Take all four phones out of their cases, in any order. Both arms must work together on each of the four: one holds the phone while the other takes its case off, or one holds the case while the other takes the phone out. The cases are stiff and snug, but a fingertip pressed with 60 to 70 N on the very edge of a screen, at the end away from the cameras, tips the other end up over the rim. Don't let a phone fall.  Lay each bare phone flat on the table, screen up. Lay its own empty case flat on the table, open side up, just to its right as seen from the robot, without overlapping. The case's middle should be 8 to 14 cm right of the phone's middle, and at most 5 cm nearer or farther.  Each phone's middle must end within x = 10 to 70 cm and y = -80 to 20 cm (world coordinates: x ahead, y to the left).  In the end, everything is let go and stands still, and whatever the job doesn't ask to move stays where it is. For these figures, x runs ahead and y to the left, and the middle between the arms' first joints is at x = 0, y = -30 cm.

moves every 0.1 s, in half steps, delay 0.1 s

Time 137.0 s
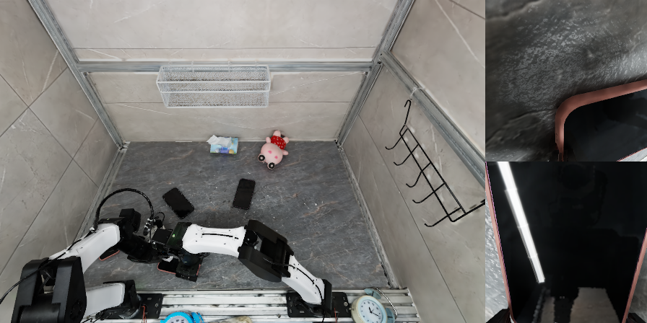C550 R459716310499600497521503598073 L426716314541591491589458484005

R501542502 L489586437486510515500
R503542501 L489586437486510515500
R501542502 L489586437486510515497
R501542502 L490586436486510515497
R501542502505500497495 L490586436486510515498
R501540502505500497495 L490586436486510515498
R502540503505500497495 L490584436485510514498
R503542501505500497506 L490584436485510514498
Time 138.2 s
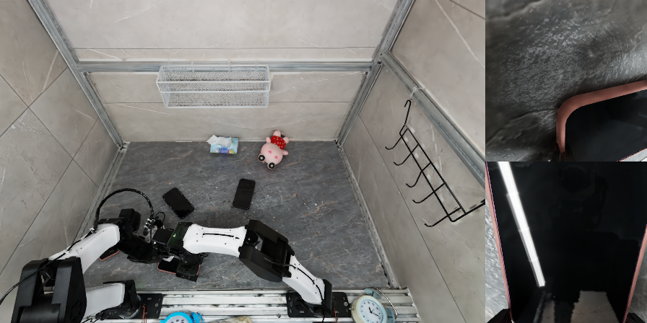C550 R459716310498600497521503598072 L425716315541591491589458483003

R503540501504500495500 L490586436485510514498
R503540501504500495500 L489576449487508514514
R503540501504500495500 L488570460489508513506
R503540501504500495500 L488564468491506512500
R503540501504500495500 L495560468492506510500
R503540501504500495500 L487560466489506513500
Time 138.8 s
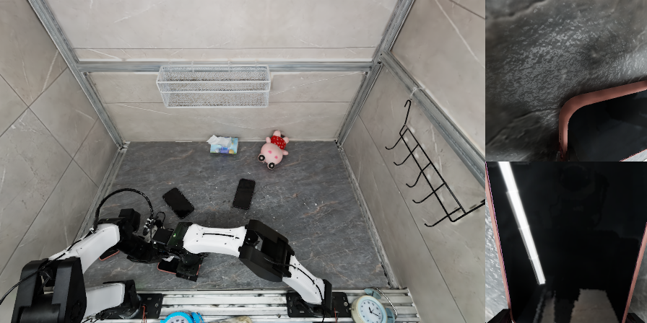C550 R459716310498600497521503598072 L425716315540591491590459483007

R503542501504500495500 L486550476493506511500
R503542501504500495500 L485546483495506512500
R503542501504498495500 L486542487495504512500
R503542501504498495506 L486538492497504511500
R503542501504498495500 L485534497499504510500
R503542501504500495500 L485534497500504512500
R502542499504500495500 L485536497500504512500
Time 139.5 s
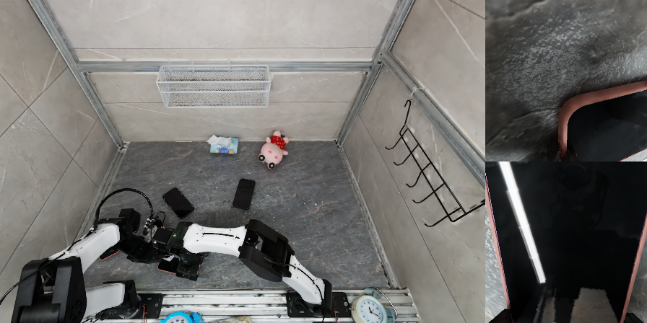C550 R459716310498600497522503598070 L425716315540591491590459484007

R502542499504498495506 L485536495497504511500
R502542499504498495500 L485536495497504511500
R502542499504498495500 L484538493497504511500
R502542499504498495500 L486538492499504510500
R502542499504498495506 L486538492500504512500
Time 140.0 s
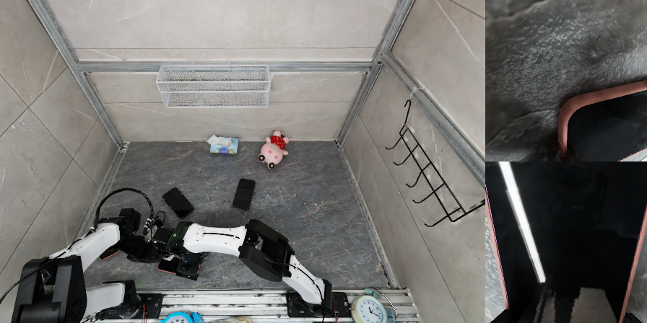C550 R459716310498600497522503598069 L425716315540591490590458484007

R502542499504498495500 L485536495500504512500
R502544499504498495500 L485536497500504512500
R502544496504498495506 L485536497500504512500
R502544496504498495500 L485536495500504512500
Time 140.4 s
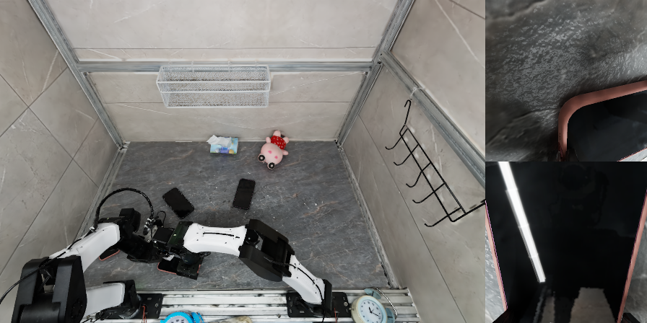C550 R460716310498600497522503598066 L425716315540591490590458484007

R500500500500500500500 L500500500500500500500
R500500500500500500506
R500500500 L499502498
R499498498500500500506 L497502495
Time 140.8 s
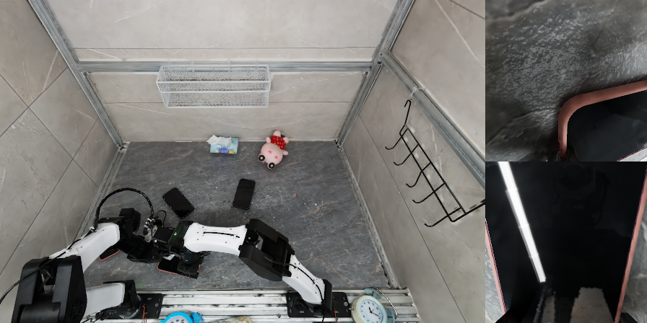C550 R460716311498600497522503597063 L425716315540591490590458484007

L498500497
R501498497500498500506 L496500498
R500498496 L496500498
R500498496 L496500498
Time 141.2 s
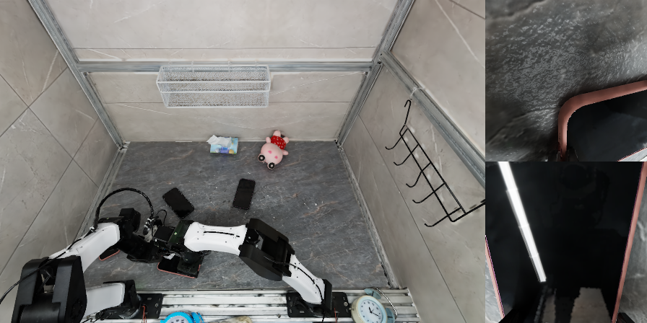C550 R460716311498600497523503597059 L425716315541591490590458484007

R500498496 L496500498
R500498496 L496500498
R500498496 L496500498
R498498497 L496500498
R497498495 L496500498
R497498495 L496500498
R497498495 L496500498
R497488495 L498500497
R497476495 L498500497
R494476490503496498515 L496500498
R494478485505494497515 L496500498
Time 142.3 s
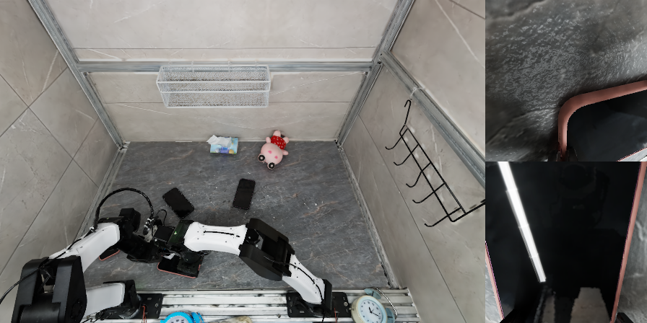C550 R460715311499600497522503597062 L425716315541591490589458484007

R492478486505496497509 L496500498
R494480490 L496500498
R494480497 L496500498
R494480501
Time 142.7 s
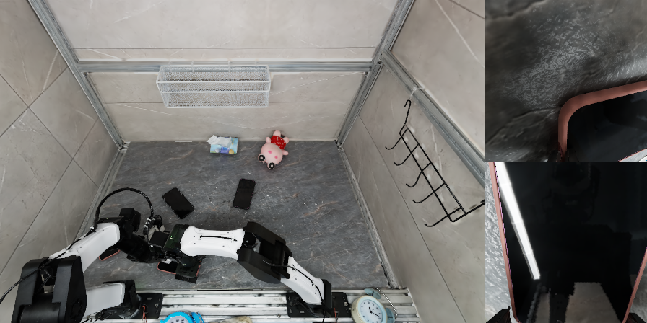C550 R459715309502600500519500598073 L425716315541591490589458484007

R495480503
R495480503
R495480503
R492480502
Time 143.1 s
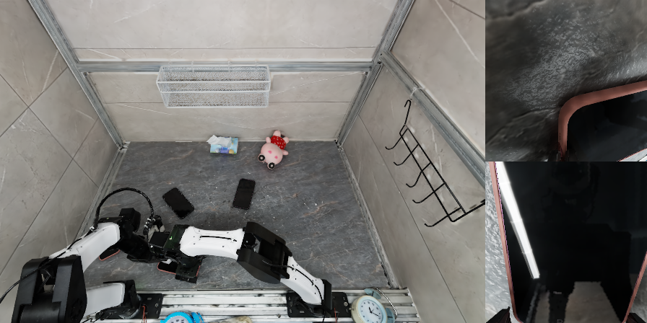C550 R460715309503600500519500598073 L425716315541591490589458484007

R490484503501502506500
R492488502
R497490502
R497490502
